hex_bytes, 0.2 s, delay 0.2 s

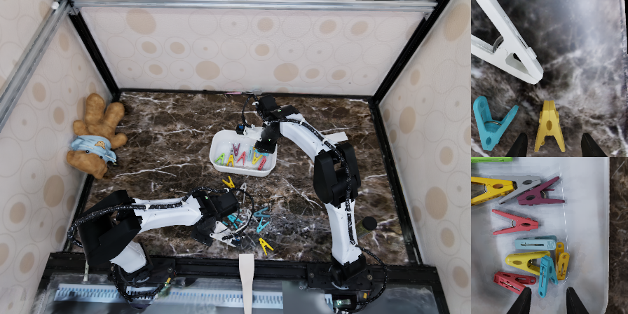R 101 889 560, -18 96 19, 27 -14 95, 35. L -85 939 249, -1 100 -1, -40 -1 -92, 47. Camera 961, 0 87 50, 100 0 0

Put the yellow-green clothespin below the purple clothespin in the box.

68261174280A7A99A29D57D97EE73A8188137F8FFF
